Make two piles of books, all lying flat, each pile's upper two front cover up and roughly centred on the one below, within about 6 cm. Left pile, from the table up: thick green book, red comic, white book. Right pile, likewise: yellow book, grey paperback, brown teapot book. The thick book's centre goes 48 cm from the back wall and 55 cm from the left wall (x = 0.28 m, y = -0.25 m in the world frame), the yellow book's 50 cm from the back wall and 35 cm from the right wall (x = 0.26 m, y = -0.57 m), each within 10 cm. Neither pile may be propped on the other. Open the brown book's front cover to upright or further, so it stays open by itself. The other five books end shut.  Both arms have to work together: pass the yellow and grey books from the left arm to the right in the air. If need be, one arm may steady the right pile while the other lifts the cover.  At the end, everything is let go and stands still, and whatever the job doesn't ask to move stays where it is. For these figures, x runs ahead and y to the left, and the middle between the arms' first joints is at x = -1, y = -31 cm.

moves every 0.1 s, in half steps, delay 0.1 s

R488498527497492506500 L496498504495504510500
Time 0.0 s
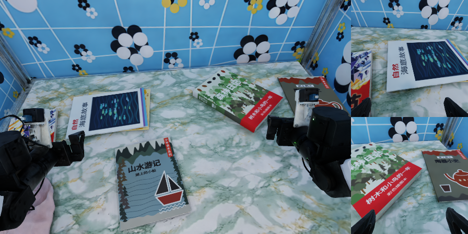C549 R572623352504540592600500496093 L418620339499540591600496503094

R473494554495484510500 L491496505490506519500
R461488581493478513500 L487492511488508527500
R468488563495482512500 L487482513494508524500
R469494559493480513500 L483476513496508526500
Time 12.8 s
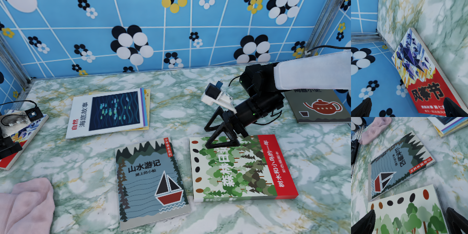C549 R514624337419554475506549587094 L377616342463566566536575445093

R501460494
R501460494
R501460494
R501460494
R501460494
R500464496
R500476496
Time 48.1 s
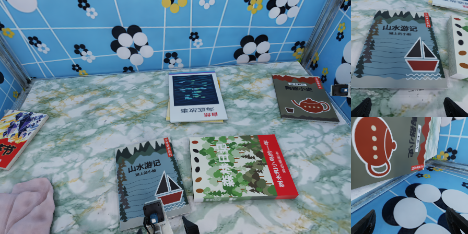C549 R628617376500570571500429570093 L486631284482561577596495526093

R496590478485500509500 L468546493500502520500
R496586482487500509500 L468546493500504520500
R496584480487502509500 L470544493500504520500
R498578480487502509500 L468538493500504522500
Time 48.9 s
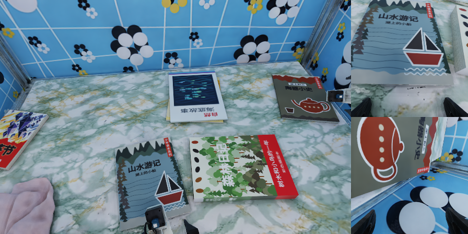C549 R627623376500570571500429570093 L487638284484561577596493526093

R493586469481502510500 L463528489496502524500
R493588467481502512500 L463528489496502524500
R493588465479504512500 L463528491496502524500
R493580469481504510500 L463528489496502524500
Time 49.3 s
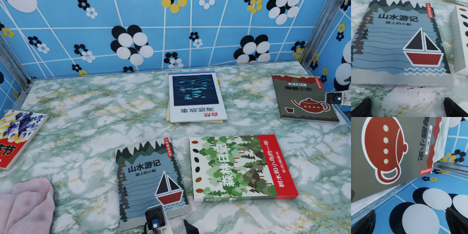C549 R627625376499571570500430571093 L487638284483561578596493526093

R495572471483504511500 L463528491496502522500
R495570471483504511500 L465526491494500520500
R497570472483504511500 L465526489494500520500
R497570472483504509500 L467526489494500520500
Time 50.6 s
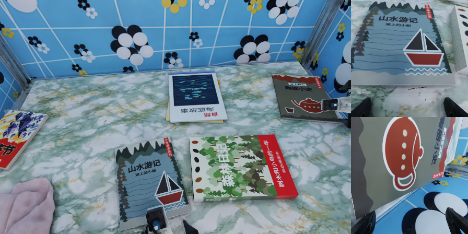C549 R626631374498574567502433574093 L486638284483559579597495525093

R500500500
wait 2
R500508496498500502500 L494508495498500504500
R501512494 L488512495497500508500
R501516492496502502500 L482516494495500510500
R501516492 L482516494495500510500
R501520490496502504500 L479518492495500514500
R501524488494502503500 L475522492495500516500
R501528486492502503500 L471526489492500517500
R501530486491502505500 L467530489492500519500
R501530486491502505500 L467528489492500519500
R501530486491502505500 L467528489492500519500
R501530486491502505500 L467528489492498519500
R501530486491502505500 L467528489492498519500
R501530486491502505500 L469528489492498517500
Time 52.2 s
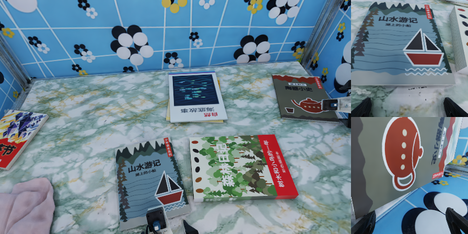C549 R626631374498574567502433574093 L486638284483559579597495525093

R501530486491502505500 L469528489490498517500
R501528486491502505500 L469528489491498515500
R501528486491502505500 L471528489491498515500
R495530493491502505500 L464530493490498519500
R490532499491500507500 L458532498490498523500
R484532505491500507500 L454534502490500525500
R479532510491500509500 L449534504490500527500
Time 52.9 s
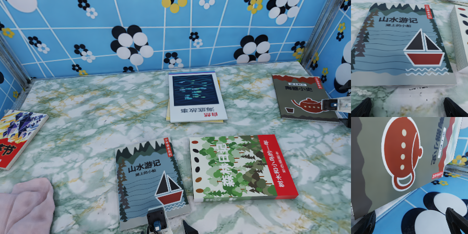C549 R626631374498574568501432574093 L486638284482559579597497524093

R475534512489500509500 L448532517492496523500
R471536511489500511500 L453528528492494519500
R457536506487500509500 L459526536495494516500
R444536503487500509500 L462524539493494515500
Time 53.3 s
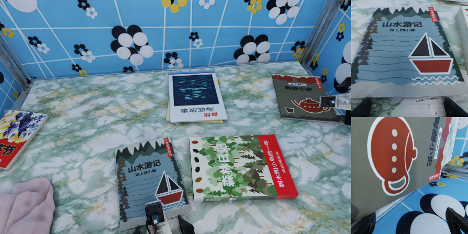C549 R626631377497573569502431573092 L483639288479557579597501525093

R430536502487500509500 L464524543491494515500
R413536502487498509500 L464524547491494515500
R422536497487498511500 L467524531489496515500
R422536493485498511500 L467524527489498515500
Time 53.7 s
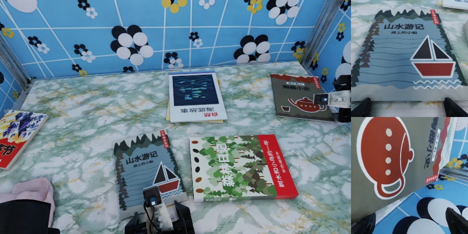C549 R622631380499572570502430572092 L480639296475556579596501530093

R427536487485498511500 L468524523489498515500
R425536487483498511500 L466524525489496515500
R429536484483496513500 L469524515489498515500
R429536482483496513500 L469524511487500515500
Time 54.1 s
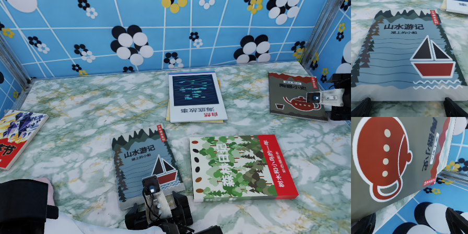C549 R618631382501571570502430571092 L479639301473556579595501532093

R434536480483496513500 L469524509487500515500
R434536480483496513500 L467524509487500515500
R430536480483494513500 L465524509487500515500
R430536480483494513500 L465524507487500515500
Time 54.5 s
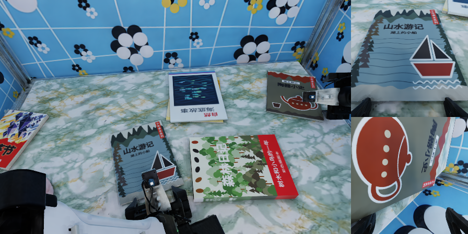C549 R616631383501571570502430571092 L479639304472556578594501533093

R430536480483494513500 L465524507487500515500
R434536478483494515500 L466524501487500515500
R438536476483494515500 L466526495487502515500
R442536475483494515500 L469524491487502515500
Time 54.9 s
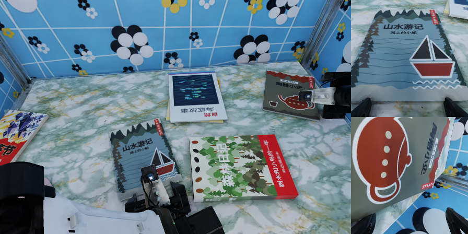C549 R614631384501571570502430571093 L478639307472556578594501533093

R444536475483494513500 L469524489487502515500
R444536475481492512500 L469526489487500515500
R444536475481492512500 L469526489487500515500
R444536475481492512500 L469524489487500515500
R444536475481492512500 L469524489487500515500
R444536475481492512500 L469524489487500515500
R444536475481492512500 L469524489487500515500
R444536475481492512500 L469526489487500515500
R470520477485494511500 L462524503487504515500
R496504480487496507500 L453524514487506515500
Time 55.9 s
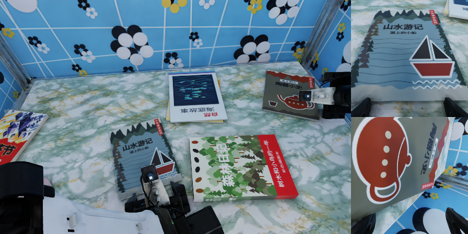C549 R614631384501571570502430571093 L478639307472555579594501533093

R514492483490496505500 L448522523487508515500
R514464483490496505500 L451522534487512515500
R513436485492496503500 L456522540487516515500
R501410488 L458522546487518515500
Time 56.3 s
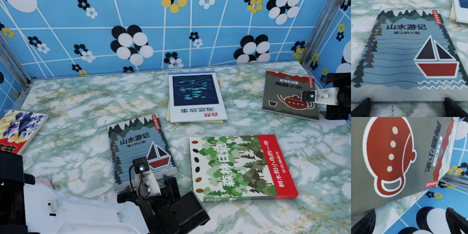C549 R616631381499575566504434575093 L472639313473556579595501532093

R487386493504494500500 L462522549487520515500
R464394477500494498500 L468522543487522515500
R447412463494494497500 L473520538487522515500
R436438450486492499500 L477522530487522515500
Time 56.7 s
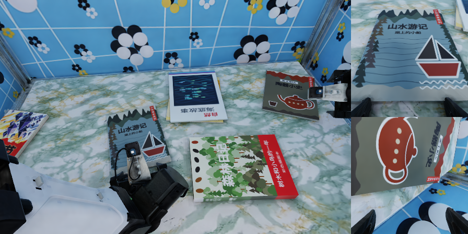C549 R615625377498579561506439579093 L467639322476556579596502527093

R429466437476492500500 L477522528487520515500
R424482429472494500500 L475522528487518515500
R428482427472494498500 L475524528489518515500
R430478426472496498500 L475524528489516513500
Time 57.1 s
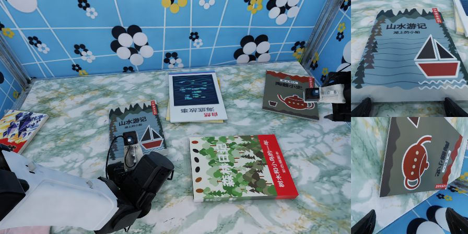C549 R606624368494587549504451587093 L465639329481557580598503521093

R434474428472496498500 L477524530491516513500
R436476428474498498500 L479524530491514511500
R434480426472498500500 L483524533491514511500
R433482422472498500500 L485524535491514511500
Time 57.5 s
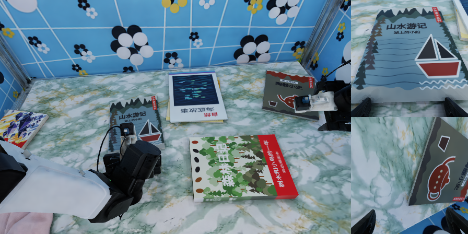C549 R597626357493594534502466594093 L462638335485558580599504516093

R434482424472498500500 L487524537491514511500
R435482422472498500500 L489524537491512509500
R435482422472500500500 L491524537491510509500
R437482422472500498500 L493524536491508507500
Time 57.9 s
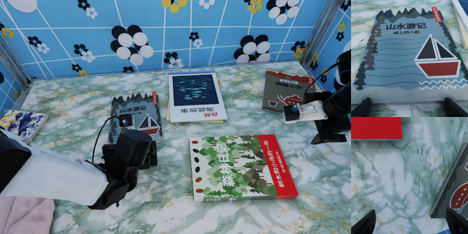C549 R587628347491598518500482598093 L460638342488558581599505511093

R435484420470500499500 L493526537491506509500
R437484418470500499500 L493526537491506507500
R439484418472500500500 L493526537491504507500
R457480440480500498500 L490526541491504509500
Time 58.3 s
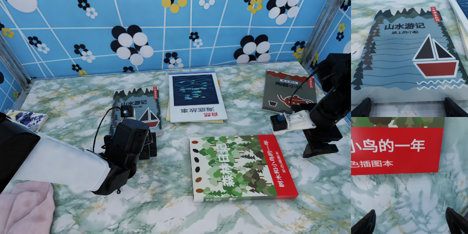C549 R578630336490600501498499600093 L460638350490558581599505509093

R477474464492500497500 L490526549491502509500
R491470483 L489528555491502509500
R495470490 L487528557489502507500
R495470491 L487528557489502507500
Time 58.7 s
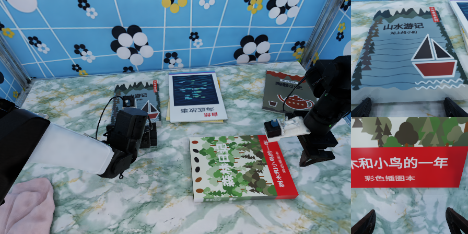C549 R574631331490599493499507600093 L459638360490558581599505509093

R493470491 L487530555489502507500
R493472491 L489530555489502507500
R493472491 L489530555491502507500
R493472491 L489530535491502507500
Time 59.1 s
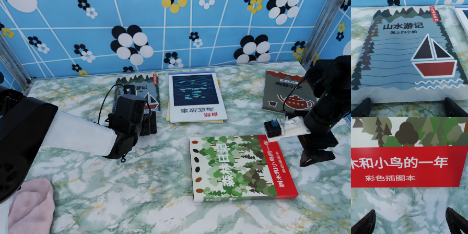C549 R574631331491599493499507600093 L458638370490558581600505509093

R493470493 L491532513491502507500
R493470493 L497510484491500507500
R494474495 L503488470493500507500
R494482495 L503490470493500507500
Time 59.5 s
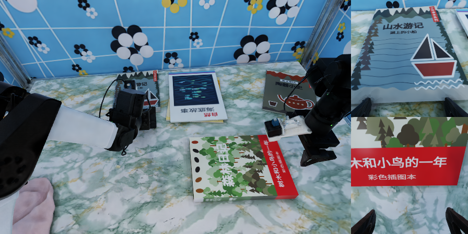C549 R574629331491599494499506600093 L458638373490558581600505508093

R494484495 L499472470493500505500
R494484495 L504456478
R494484495 L508444483
R494484495 L511446491
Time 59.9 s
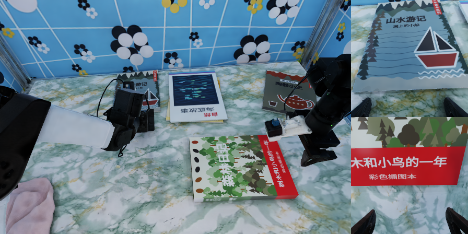C549 R574629331491599494499506600093 L457637370489562577599508508093

R494484495 L510446497508498501500
R494484495 L510450499508498501500
R496486498 L508450501508498501500
R498490498 L508444505510498501500
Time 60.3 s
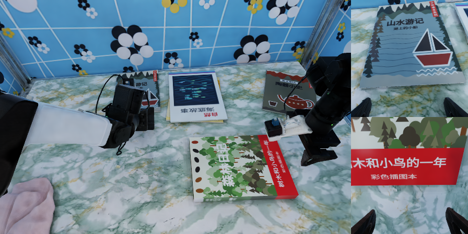C549 R574627330491599495498505600093 L457634368489564576599509507093

L509440507510498501500
L509440509512498499500
L511436509512498499500
L511438513512498499500
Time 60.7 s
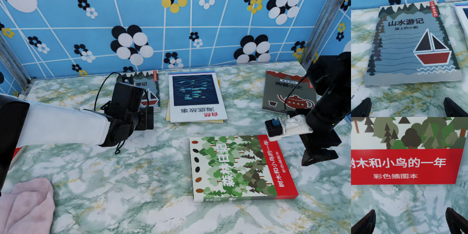C549 R574627330491599495498505600093 L457632367489565576599509507093

L511442513512498499500
L511446513514498497500
L511450513514498497500
L511452513514498497500
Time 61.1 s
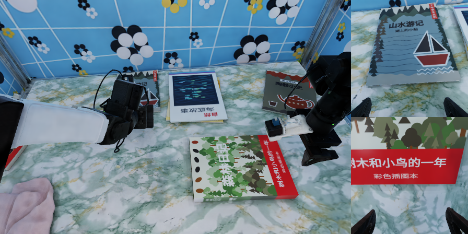C549 R574627330491599495498505600093 L457631367489565575599509507093

L511452513514498499500
L511452513514498499500
L511452513514498497500
L511452513514498497500
L511452513514498497500
L511452513514498499500
L511452513514498499500
L511456513512498497500
L509462513512498497500
L507464513510498499500
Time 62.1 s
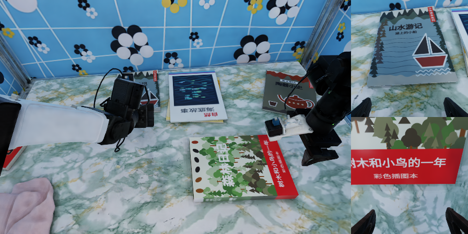C549 R574627330491600495498505600093 L457629367489564576599509507093

L507464513510498499500
L507464513510498499500
L507464511510498499500
L507466511510498499500
L507466511510498499500
L507466511510498499500
L507466511510498499500
L507466511510498499500
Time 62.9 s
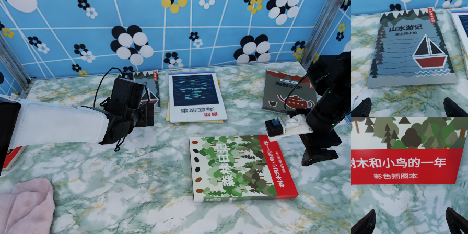C549 R574627330491600495498505600093 L458629368489563576599509507093

L505470509508498499500
L503476508506498499500
L502488504
L502496502502500496500
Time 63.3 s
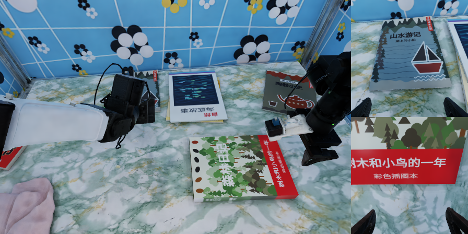C549 R574627330491600495498505600093 L458625369488561579599509508093

L506500503501500490500
L510500503501500486500
L510498503501500486500
L508498503503500490500
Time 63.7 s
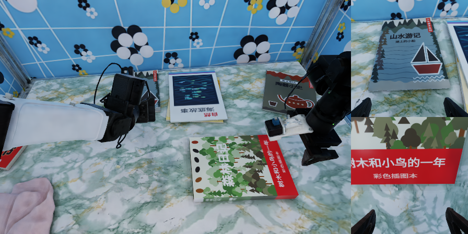C549 R574627330492600495498505600093 L459625369489561579599507508093

L506498503503500492500
L506498503503502494500
L504498502503502494500
L504498502
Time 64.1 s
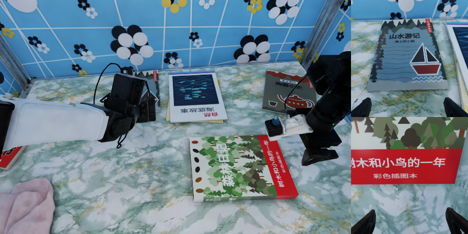C549 R574627330492600495498505600093 L459625369490561579599505509093

L504500500
L504500500
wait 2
L504502500
L504502500
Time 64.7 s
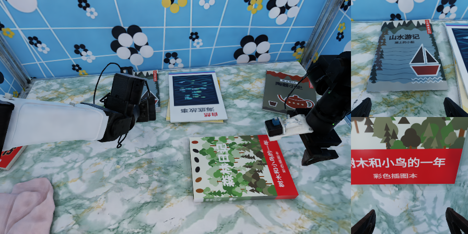C549 R574627330492600495498505600093 L459624369490560579599505509093

hold
hold
hold
L500504498
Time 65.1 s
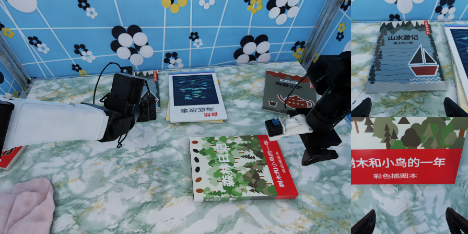C549 R574627330492600495498505600093 L460624369491560580600503508093

L498504498
L498506496
L496506496
L496506496
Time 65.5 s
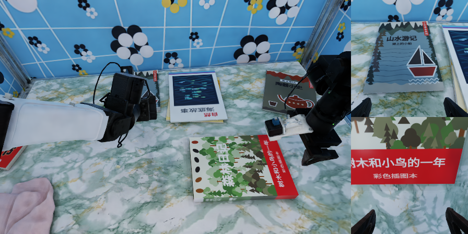C549 R574627330492600495498505600093 L460624370492560580600502508093

L496506496
L496508496
L496508496
L498506496
L498504498
L498504498
R500514500 L498504498
R498528500 L498504498
R498542500 L498504498
R498556496 L498504498
